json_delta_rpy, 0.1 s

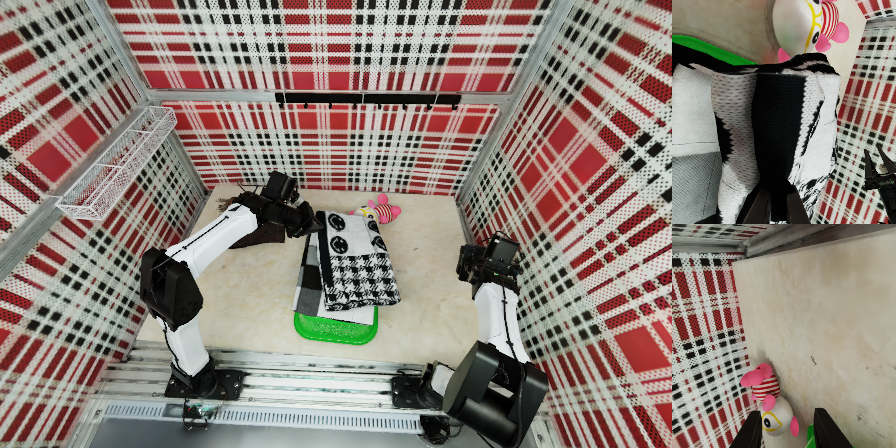R 342 -427 180, 75 -10 -65, -65 9 -76, 29. L 404 14 219, 26 -65 -71, 22 -68 70, 9. Camera -90 -62 862, 62 3 -79, 4 -100 0

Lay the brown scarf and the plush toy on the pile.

{"right": {"grip": 0.35}, "left": {"position": {"x": 3.8, "y": 6.6, "z": -7.8}, "rotation": {"roll": 1.3, "pitch": 0.5, "yaw": -1.4}, "grip": 0.00}}
